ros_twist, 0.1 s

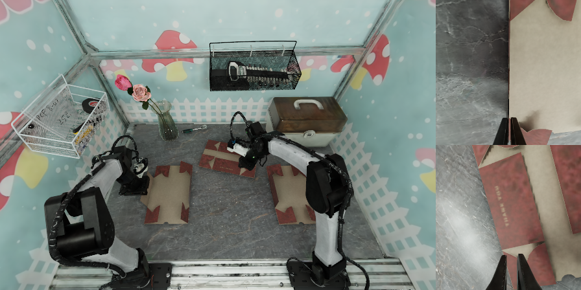R 412 -68 68, 13 39 -91, 86 -50 -9, 10. L 281 349 61, 4 -12 -99, 1 -99 12, 2. Camera -52 41 797, 62 0 -78, -1 -100 0

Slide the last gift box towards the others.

right_twist: {linear: {x: 0.139, y: -0.013, z: -0.027}, angular: {x: 0.05, y: -0.15, z: 0.40}}
right_gripper: {position: 0.010}
left_twist: {linear: {x: 0.000, y: 0.000, z: -0.012}, angular: {x: 0.00, y: 0.00, z: 0.00}}
left_gripper: {position: 0.000}
